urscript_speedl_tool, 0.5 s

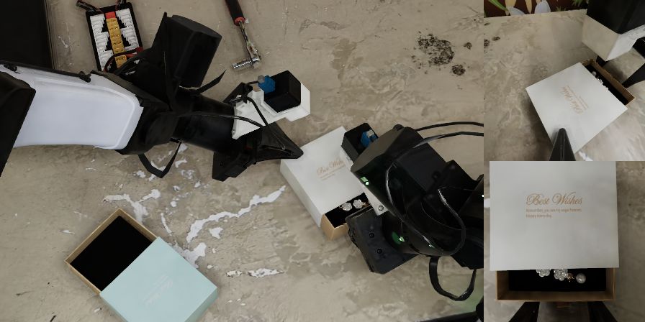R 154 704 315, -20 90 39, 87 -1 49, 49. L 59 677 401, 87 49 -4, -4 -1 -100, 0. Camera 725, 0 87 50, 100 0 0

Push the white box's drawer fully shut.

speedl(in_tool([0.016, -0.001, 0.013, 0.00, 0.00, 0.00]), a=5) # right
rq_move(122) # right
speedl(in_tool([0.000, 0.000, 0.000, 0.00, 0.00, 0.00]), a=5) # left
rq_move(255) # left
